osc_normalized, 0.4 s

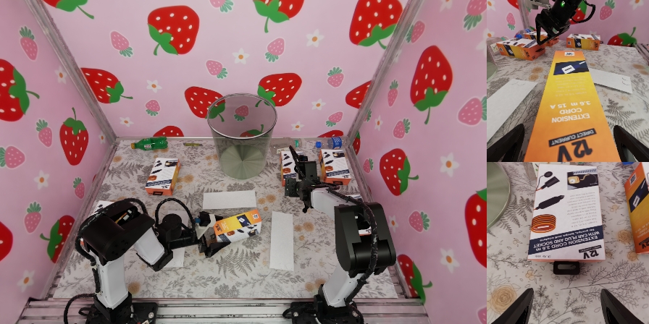R 427 -276 75, 64 -3 -77, -4 -100 0, 71. L 246 14 67, 29 -93 -22, -95 -30 1, 95. Camera -116 -57 885, 63 0 -77, -1 -100 0

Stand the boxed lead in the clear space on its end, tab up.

[0.000, 0.000, 0.000, 0.000, 0.000, 0.000, -0.53, 0.001, 0.001, -0.006, 0.006, -0.005, -0.007, 0.22]
